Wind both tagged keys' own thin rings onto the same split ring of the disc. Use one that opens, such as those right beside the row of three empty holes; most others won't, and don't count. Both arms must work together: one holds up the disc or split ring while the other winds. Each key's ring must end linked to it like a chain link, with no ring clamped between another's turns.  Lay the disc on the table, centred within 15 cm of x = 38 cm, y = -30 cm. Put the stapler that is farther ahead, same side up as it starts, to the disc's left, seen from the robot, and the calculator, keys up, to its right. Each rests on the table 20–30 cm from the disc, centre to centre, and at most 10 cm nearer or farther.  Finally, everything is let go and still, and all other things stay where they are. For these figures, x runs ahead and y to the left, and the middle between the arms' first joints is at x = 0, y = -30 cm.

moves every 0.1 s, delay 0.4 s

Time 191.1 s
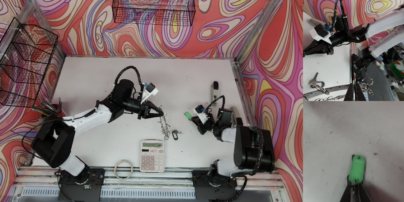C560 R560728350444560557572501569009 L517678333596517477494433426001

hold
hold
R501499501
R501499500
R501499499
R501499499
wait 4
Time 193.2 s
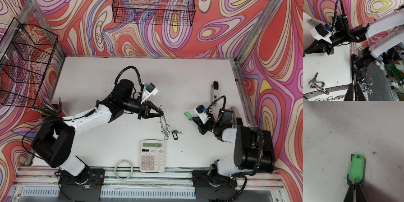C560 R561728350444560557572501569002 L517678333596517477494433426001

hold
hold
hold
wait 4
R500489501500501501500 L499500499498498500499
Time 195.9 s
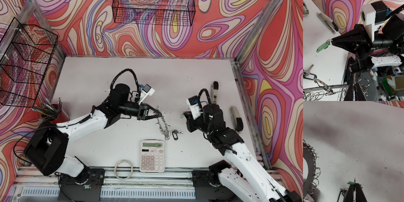C560 R541692340457560567588509547002 L515678332597519487508418443001

R489479496499528504500 L498497496497494501499
R491479497500526505500 L498499495496494501499
R495481499501524504500 L498501495496494501499
R493479499502522505500 L498500496496494501499
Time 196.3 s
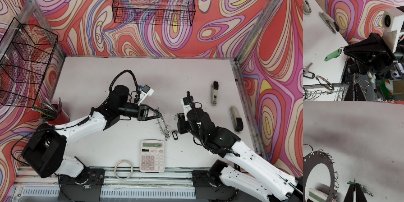C560 R532684334466562570594515532002 L515677331598519490511416447001

R496484501502516504500 L499499497497495501499
R498487503502513503500 L499498497498495501499
R497488503502511502500 L499498496498495501499
R492487502503509502500 L498499496497495501499
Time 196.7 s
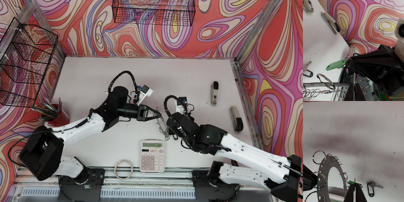C560 R525680331478565573597517514002 L514677331598519493514414451001

R491488502503507501500 L498500495497496501499
R494490503503506501500 L498502496496495502499
R494490504503506501500 L498502495496495502499
R493490504503505501500 L498502495496495502499
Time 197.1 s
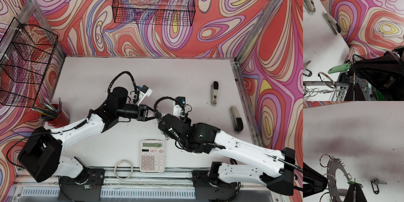C560 R523678330484565574598519505002 L514676331598519495515413454001

R492490504503504500500 L497502495496495502499
R495491504504503500500 L497502496497496502499
R497492504504503500500 L498503496498497502499
R499492504504503501500 L498503496499497501499
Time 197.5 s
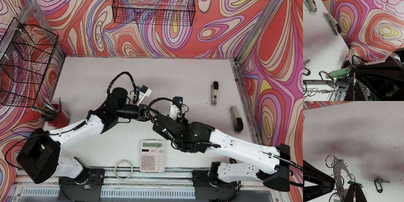C560 R520677330485565574598520502002 L514676331598520497517411457001

R499492504503503501500 L498503496
R499492504503503500500 L499502497
R499492504503503500500
R499493504503502500500
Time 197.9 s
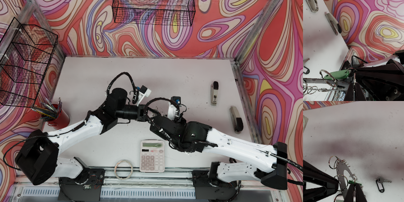C560 R519677330486565575598520501002 L514676330598521499519410460001

R500496503
R500498501
hold
hold
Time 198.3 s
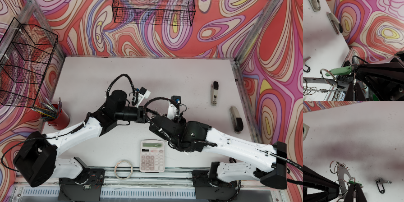C560 R519675331487564576598520500002 L514677330598522501520410461001

hold
hold
hold
hold
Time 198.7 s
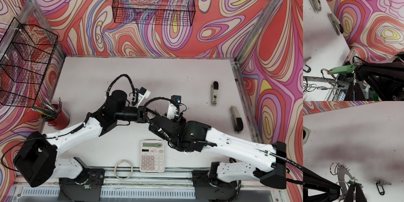C560 R519675331488563577598520499002 L513677330598522501520410461001

hold
hold
hold
hold
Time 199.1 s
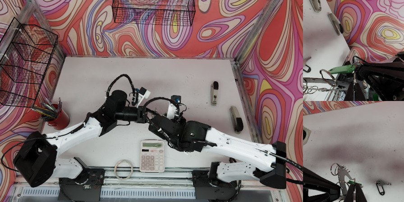C560 R519675331488563577598520499002 L513677330598522501520410461001

hold
hold
hold
hold
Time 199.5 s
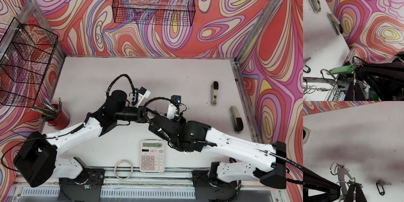C560 R519675331488563577598520499002 L514677330598521501520410461001

hold
hold
hold
hold
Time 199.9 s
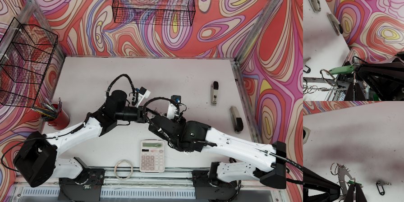C560 R519675331488563577598520500002 L514677330598521501520410461001

R499501500 L501499499
R499501501501500500500 L503497499
R498500501 L504496499499500500499
R498500501 L505495500
R498500501 L505495502
R499499502 L505496503
R499499502 L506496505
R499499502 L507496505
R499499502 L506496506
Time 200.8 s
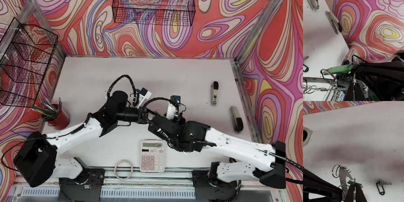C560 R518675331488563577598519500002 L515677328598521499519410461001

L505496506
L505496507
L505496507
L504496508
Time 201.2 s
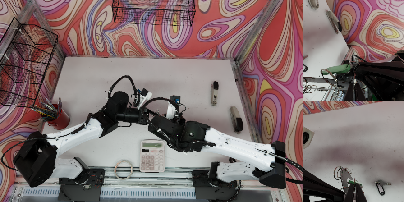C560 R518675331488563577598519500002 L515677327598522499520410462001

L504496508
R499502499 L503496507
R498502497 L502497505
R497503497 L501498503
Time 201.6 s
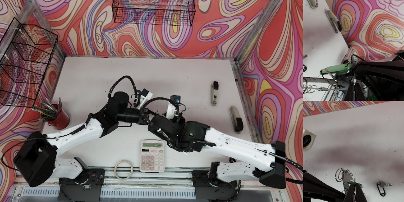C560 R518674331488562578598519499002 L516676327598522499520410462001

R497503496 L500498503
R497503496 L500498502
R497503497 L500498502
R497503497 L500498502
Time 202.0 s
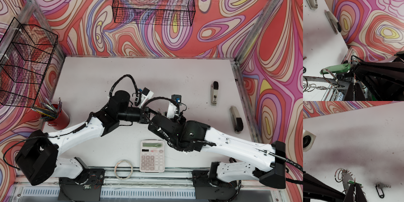C560 R519674332490561579598519498002 L516676328598521499519410462001

R497503497 L500498502
R497503497 L500498502
R497503497 L500498502
R497503497 L500498502
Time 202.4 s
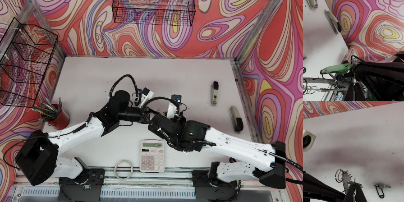C560 R519674332490561579598519498002 L516676328598521499519410462001

R498503497 L500499502
R498503497 L500499502
R498502497 L500499502
R498502498 L500498502
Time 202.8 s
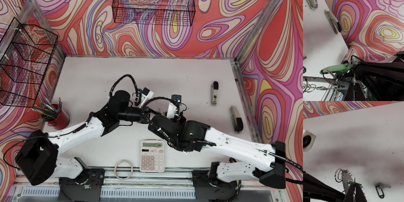C560 R519674332490561579598519498002 L516676328598522499520410462001

R498502498 L500498502
R498502498 L500498501
R498502498 L500498501
R498501498 L501498501
R498501498 L500498502
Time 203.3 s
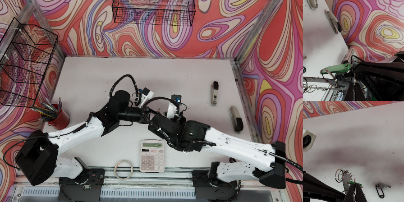C560 R519674332490561579598519498002 L516676328598522499520410462001

R498501498 L500498502
R498501498 L500498502
R498501498 L501498501
R498501498 L501498501
R498501498 L501498501
R498501498 L500498502
R498501498 L500498502
R498501498 L500499502
R498501498 L501500503
R498501498 L501502503504500500499
R498501498 L500503503507501500499
R498501499501499501500 L500504504512502500499
R498500499 L499505505515502500499
R497500499 L499505506518503500499
R497498499502499501500 L498504506520503499499
R496497499503499502500 L497504508520502499499
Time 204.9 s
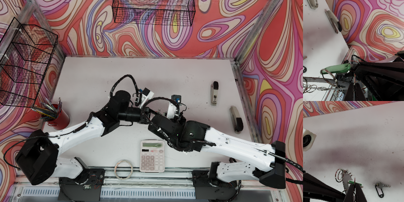C560 R519675332490561578598518498002 L517677328597522499520410461001

R496496499503499502500 L497503509520502499499
R495496499503499502500 L496503510520502499499
R495496499503499502500 L495503511521502499499
R495496500503499502500 L495503510516501499499
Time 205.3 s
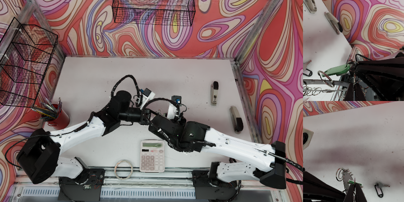C560 R520676332490561578598518498002 L517678328597523498519416449001

R495495500503499502500 L495502510512499499499
R495495499502499502500 L496501509508498499499
R495495499 L496501509506498499499
R495495499 L496501509505498499499
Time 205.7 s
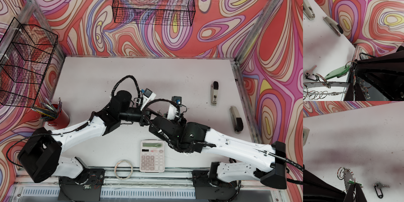C560 R520676332490560579598518498002 L517679328597523497516424436001

R495495499 L496501509504497499499
R495495499 L496501509504497499499
R495495499 L496501509504497498499
R495495499 L496501509504497499499
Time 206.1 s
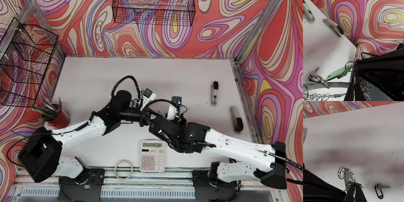C560 R520676332490560579598518498002 L517679328597523497515428433001

R495495499 L496501509504497499499
R495495499 L496501509504497499499
R495495499 L496501509504497499499
R495495499 L496501509504497499499
R495495499 L495503510505498499499
R495495499 L495504511507498499499
R495496499 L495505512509499499499
R495495499 L495505513510498499499
R495496499 L495505513508498499499
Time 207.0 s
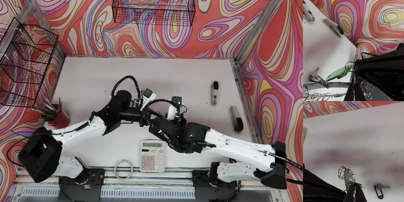C560 R520676332490560580598518498002 L517679329597523497515428432001

R495496499 L494505513506497500499
R495496499 L494505512505496500499
R495496499 L494505512504496500499
R495496499 L494505512503496500499
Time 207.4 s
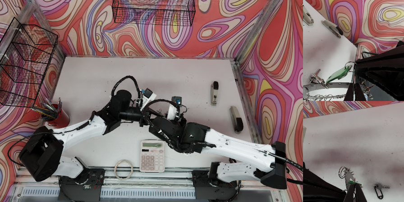C560 R520676332491560580598518498002 L517679329598522496512431428001

R495496499 L494505512503496500499
R495496499 L495505512503495500499
R495496499 L495505512503495500499
R495496499 L495505512503495500499
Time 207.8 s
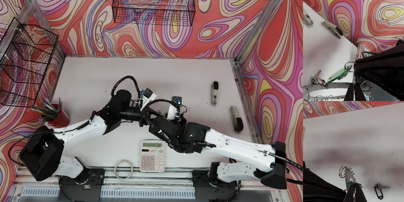C560 R520676332491559580598518498002 L517679329598521495511433427001

R495496499 L494505512503495500499
R495496499 L494505512503495500499
R495496499 L495505512503495500499
R495496499 L495505512503495500499
R495496498 L495504509502495500499
R495496498 L495503506500495500499
R495496499 L495502504499495500499
R495496498 L496501502498494500499
R495496498 L496499499498494500499
R495496498 L496498497497494500499
R495496499 L495497496494494500499
R495496499 L494497495491494500499
R495497499500499502500 L493498495484494499499
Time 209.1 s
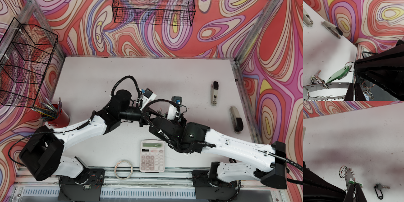C560 R520676332491559580598518498002 L517679329598521496512432428001

R495497499499499501500 L492498495479494499499
R496497500498499501500 L491498496475494498499
R496497500 L491497498473494498499
R497498500 L493497500478495498499
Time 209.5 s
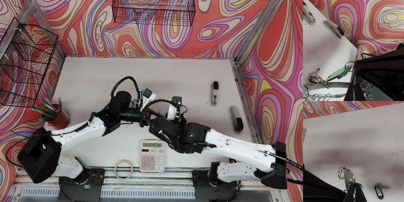C560 R520675332490559580598518499002 L517678328597522498516427433001

R498499500 L494498501483496499499
R498499500 L494498501489497499499
R498499500 L494498502494498500499
R498498501 L494498502497498500499
